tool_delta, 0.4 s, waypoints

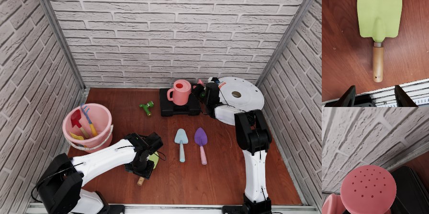R 211 743 747, -30 30 91, 65 76 -3, 37. L -75 798 277, -2 100 -2, 94 1 -35, 56. Camera 885, 1 78 63, 100 -2 0

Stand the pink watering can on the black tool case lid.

R508489433503503500501 L510506561499502501499
